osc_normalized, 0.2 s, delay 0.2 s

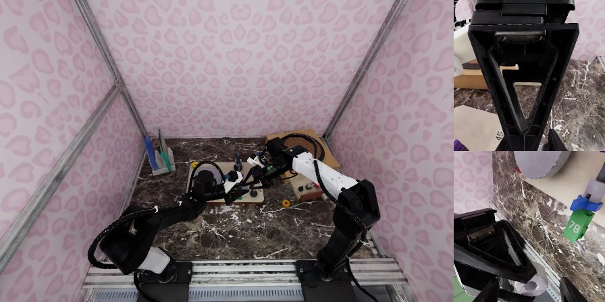R 279 -25 202, -19 77 -60, 17 -58 -80, 54. L 269 -8 198, 26 -95 -20, -97 -26 0, 31. Camera -115 61 888, 65 0 -76, -1 -100 -1

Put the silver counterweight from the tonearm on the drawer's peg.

[0.000, 0.000, 0.000, -0.003, 0.000, -0.005, -0.05, 0.000, 0.000, 0.000, 0.000, 0.000, 0.000, 0.46]
